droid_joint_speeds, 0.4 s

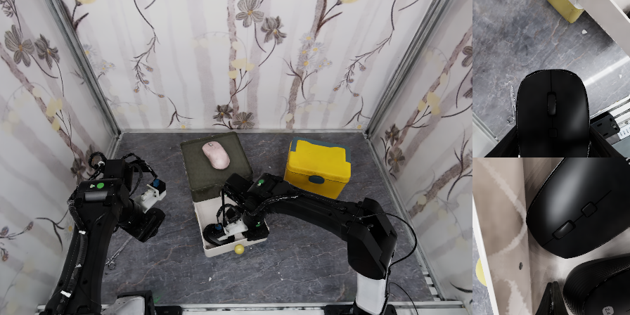R joints 53 111 91 -65 -6 -54, 215 15 102, -5 13 -99, 95 30 -1, 0. L joints 5 67 67 -81 8 36, 201 302 190, 17 -11 -98, -53 -85 0, 60. Camera -119 61 886, 63 -1 -78, -1 -100 1

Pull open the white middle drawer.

[0.04, 0.09, 0.15, 0.08, 0.57, -0.35, 1.00, 0.00, 0.00, 0.00, 0.00, 0.00, 0.00, 0.52]
